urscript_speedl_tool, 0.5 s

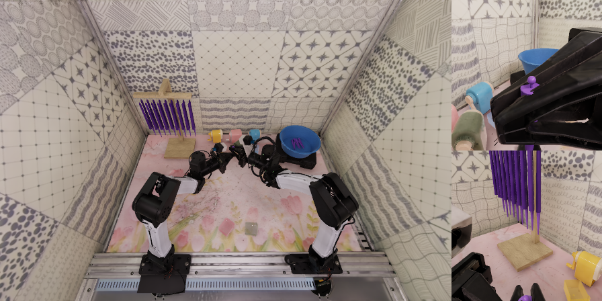R 31 646 542, -83 2 55, 55 1 83, 8. L 31 689 538, 84 1 55, 55 -1 -84, 4. Camera 881, 0 77 63, 100 0 0

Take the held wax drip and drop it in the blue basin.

speedl(in_tool([0.002, 0.072, -0.046, -0.02, -0.02, 0.01]), a=5) # right
rq_move(255) # right
speedl(in_tool([-0.006, -0.033, -0.057, 0.17, 0.00, -0.01]), a=5) # left
rq_move(194) # left
